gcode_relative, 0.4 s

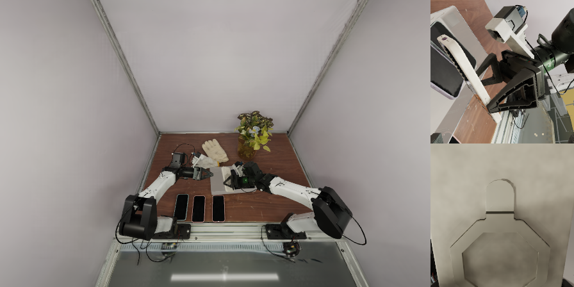R 229 -16 113, 19 73 -66, 26 -68 -68, 76. L 244 103 196, 2 -97 -25, -50 -23 84, 94. Camera -132 59 893, 65 1 -76, 0 -100 -1

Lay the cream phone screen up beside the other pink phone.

T1 G91 G1 X-7.1 Y-6.7 Z12.4 A15.1 B-1.3 C0.7 S55.8
T2 G91 G1 X5.8 Y-19.9 Z5.8 A-5.6 B1.6 C0.5 S94.4
